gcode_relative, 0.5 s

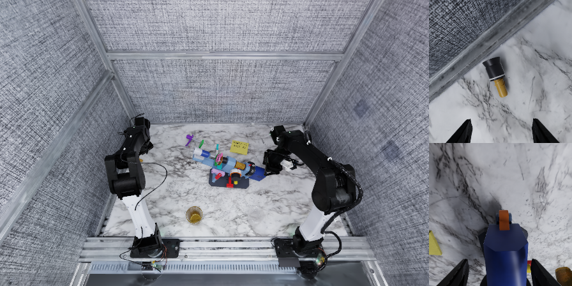R 325 -198 118, 1 25 -97, -99 10 2, 61. L 434 456 104, 21 43 -88, 79 -61 -11, 60. Camera -132 55 878, 63 0 -78, 0 -100 0

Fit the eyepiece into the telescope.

T1 G91 G1 X0.2 Y-0.5 Z2.6 A0.0 B0.0 C0.0 S61.5
T2 G91 G1 X26.2 Y27.5 Z-23.0 A4.6 B0.1 C9.8 S61.1
